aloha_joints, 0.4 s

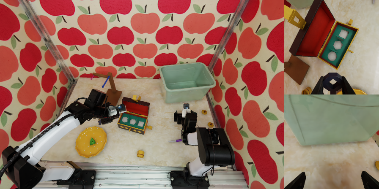R joints -2 93 19 50 4 -6, 380 -329 78, 91 -11 -40, -6 -99 13, 93. L joints -30 78 70 -48 13 47, 283 93 213, 34 -47 -81, -94 -22 -27, 29. Camera -87 -64 885, 61 2 -79, 1 -100 -1
[-0.530, 1.367, 1.225, -0.839, 0.228, 0.825, 0.32, -0.037, 1.623, 0.335, 0.875, 0.068, -0.113, 1.00]

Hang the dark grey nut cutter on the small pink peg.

[-0.302, 1.164, 1.074, -0.591, 0.425, 0.774, 0.00, -0.037, 1.623, 0.335, 0.875, 0.068, -0.113, 1.00]
